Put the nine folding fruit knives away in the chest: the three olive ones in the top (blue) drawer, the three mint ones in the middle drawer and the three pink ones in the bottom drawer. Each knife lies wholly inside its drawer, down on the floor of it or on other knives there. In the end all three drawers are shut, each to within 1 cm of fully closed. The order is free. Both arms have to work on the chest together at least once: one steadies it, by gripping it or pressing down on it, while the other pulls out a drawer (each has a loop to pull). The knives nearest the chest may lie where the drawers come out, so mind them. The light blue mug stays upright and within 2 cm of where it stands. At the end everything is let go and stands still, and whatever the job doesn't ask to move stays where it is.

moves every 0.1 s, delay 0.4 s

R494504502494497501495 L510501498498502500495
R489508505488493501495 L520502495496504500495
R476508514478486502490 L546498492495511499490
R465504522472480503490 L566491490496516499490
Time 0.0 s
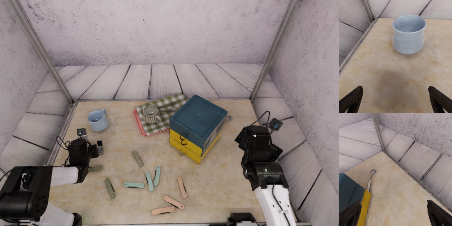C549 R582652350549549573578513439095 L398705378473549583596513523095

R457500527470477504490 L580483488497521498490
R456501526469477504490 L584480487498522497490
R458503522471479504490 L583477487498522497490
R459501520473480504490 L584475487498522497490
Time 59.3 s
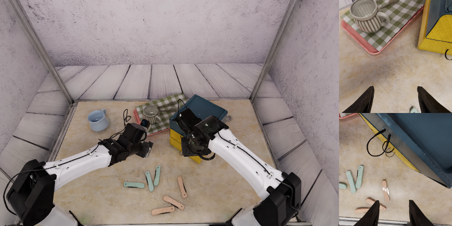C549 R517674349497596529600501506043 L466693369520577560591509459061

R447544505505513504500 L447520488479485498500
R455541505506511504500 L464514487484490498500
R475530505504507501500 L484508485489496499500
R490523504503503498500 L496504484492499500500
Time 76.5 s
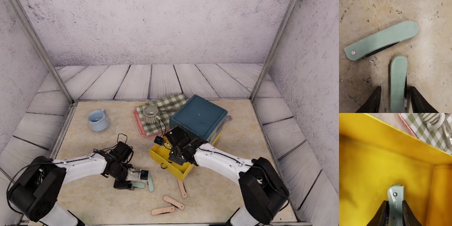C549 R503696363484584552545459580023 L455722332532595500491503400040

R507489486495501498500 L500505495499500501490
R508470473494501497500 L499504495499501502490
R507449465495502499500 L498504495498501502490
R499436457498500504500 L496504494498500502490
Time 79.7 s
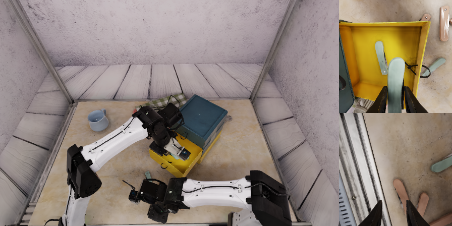C549 R481703301470595507524500597036 L496679351524596512439524425023

L500498503
L500498502
hold
hold
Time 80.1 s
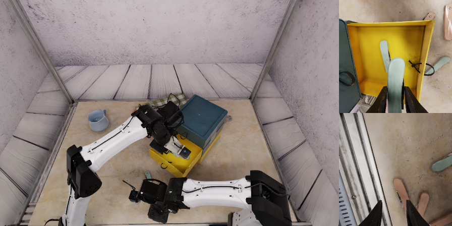C549 R481703301470595507524500597036 L497677352526596514439528426023

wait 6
L507506504501501498500
L514514509502501497500
L518529511502501497500
L518544511
L512553507
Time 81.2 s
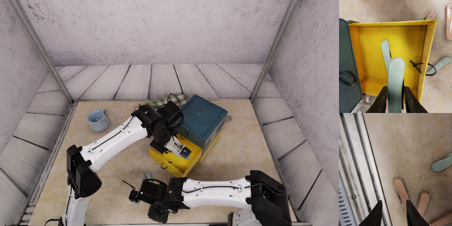C549 R481703301470595507524500597036 L497677353526595515439529426023

L508550504497501502500
R500500500 L504537501497501502500
R501500501500502500500 L503525499497501502500
R501500506500509499508 L501518498497500502500
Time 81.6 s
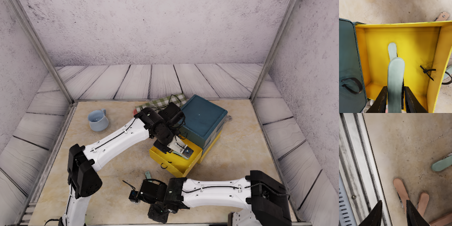C549 R481703301470595507524500597036 L501682356530594518440533427023

R501500512499516498508 L498517495497500503500
R499501523499530497500 L497516494496500503514
R497498534499542498500 L496516493496501503509
R493494544501551500500 L491507489495500505500
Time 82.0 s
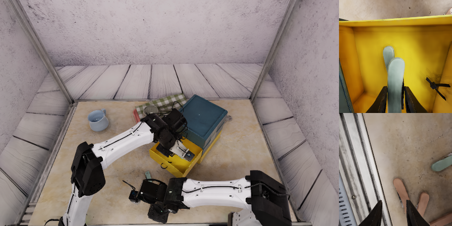C549 R481703301470595507525500597037 L502690357528594517439532427023

R493492547502556501500 L486498486494500506500
R493491548504555502500 L481477487494497505500
R493491548505553502500 L479456491496494502500
R493494543506543502500 L478445512501484493500
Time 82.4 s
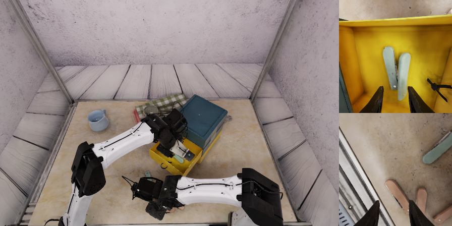C549 R481705307478597512550501587043 L502691357528594517439532427033

R493497537506533503500 L475445529504475487500
R495504525505519502500 L461455546504463484500
R496508516504510501500 L455460556504456480500
R496505511503504501500 L449480548500453483500
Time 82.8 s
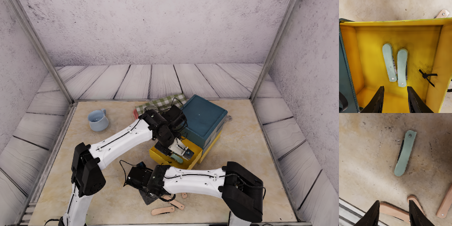C549 R478705322487596523586500550043 L501683356527595517440530426032

R498501507503502500500 L445499536494453486500
R499498506503501500500 L441522521487450488500
R500498506 L436536513482447488500
R500498505 L434544505482443487500
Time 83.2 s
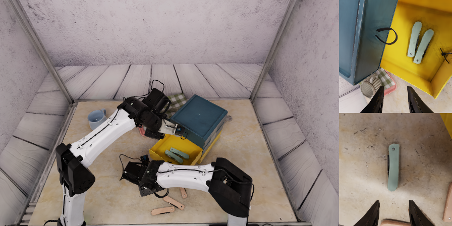C549 R477707328491596527595499532043 L489669370533589532474541412032

R500497505 L436543503484441486500
R500498505 L442540500489441485500
R500498505 L447538501493441485500
R500498505 L451537499496443487500
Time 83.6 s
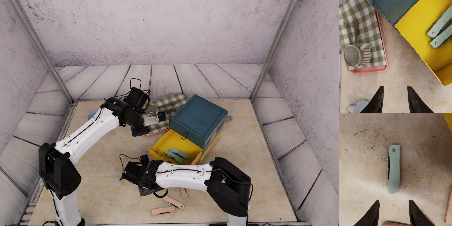C549 R477708328491596527595500532043 L469677376524591534523528407032

R500498504 L453537497497446488500
R500498503 L464530494498461493500
R499499502 L472523490498475497500
L485510495500486498500
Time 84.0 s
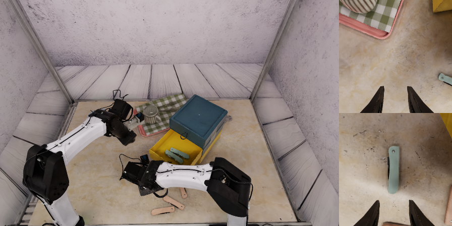C549 R477708329491595529595499532043 L450693374514594530573511433032

L492503497501492499500
L494499499502495500500
L495499498501496500500
L494500497501497500500
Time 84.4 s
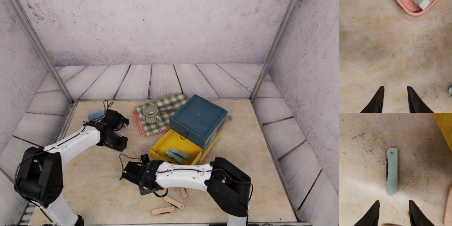C549 R477708330492595530595498531043 L440703371508596528593503463032

L494501496
L495501497
L496501498
L498501500
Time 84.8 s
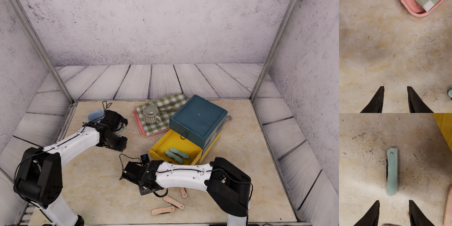C549 R477708330492595530595498531043 L440703371508595530594502466032

hold
hold
hold
hold
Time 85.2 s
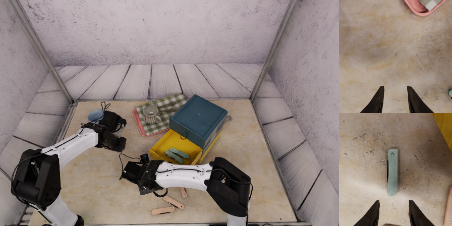C549 R477707330492595530595499531043 L438703371508595530595502468032

R495507503500501502500
R489514506501502503500
R488525507501501503500
R490531507
R496530505
R503529502499501499500
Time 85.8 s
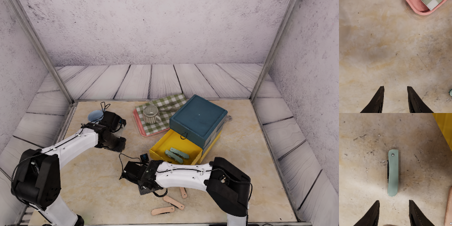C549 R476708330491595530595499531043 L438703371508595530595503468032

R507523499
R507517498
R508512496499500498500
R507509496
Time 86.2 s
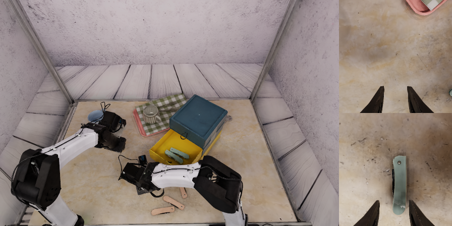C549 R473716333490594531596501530043 L438703371508595530595503468032

R507508496498500498500
R507508495498500497500
R507508495498500497495
R507507496498500497495
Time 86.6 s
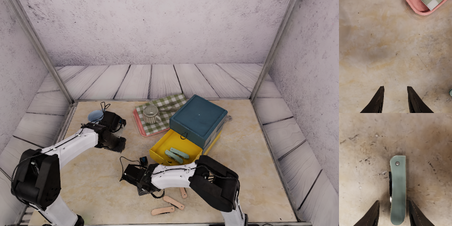C549 R473719333490594531596501529043 L438703371508595530595503468032

R506505496499499498490
R504503497499499499490
R503502498499500499490
R505502498499500498490
R505502498499500498490
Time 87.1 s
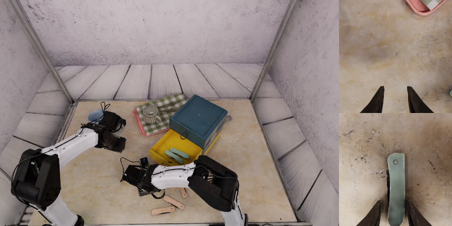C549 R474721333491595531596499529037 L438703371508595530595503468032

R505501498499500498490
R504501498499500498490
R504501498499500498495
R504501498499500498495
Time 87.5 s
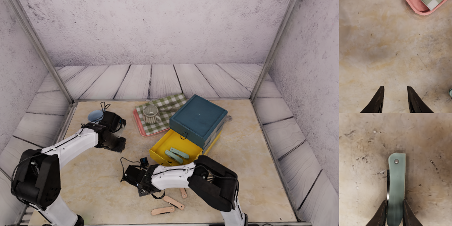C549 R473721333490595531596501529023 L438703371508595530595503468032

R505501498499500498495
R506502497499500497505
R511493494498499495500
R515484491498499493500
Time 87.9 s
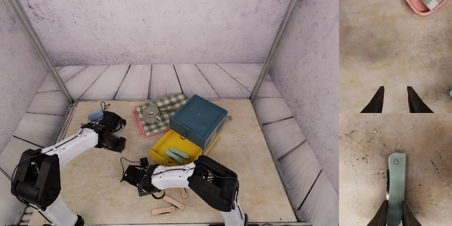C549 R473721333490595531596501529022 L438703371508595530595503468032

R519458488498492491500
R517432489499484492500
R509407499503471497500 L500499501
R502393507505460502500 L500499502501500501500
R512398517507458502500 L504497504507499501530
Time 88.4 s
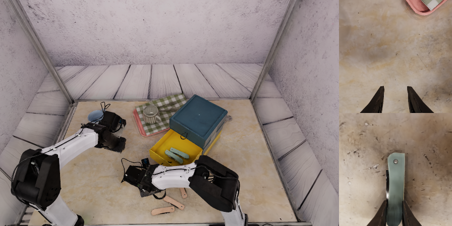C549 R478721331497596528595495529022 L438703371508595530595503468032

R524409523508459499500 L508495505512499501530
R534431532508467494500 L521491500523500500516
R536445538508474492500 L534485497532501499500
R533462543506481491500 L545482488538503494500
